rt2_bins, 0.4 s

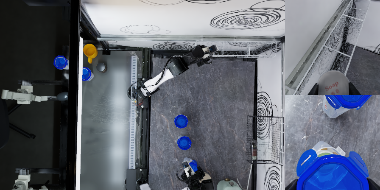R 313 -163 194, 2 38 -93, 84 49 22, 85. L 353 521 460, 76 37 -54, 43 -90 -2, 40. Camera 23 256 2016, -1 2 -100, 100 2 -1

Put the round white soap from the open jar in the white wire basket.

0 127 128 117 126 136 128 40 142 143 108 122 138 131 165
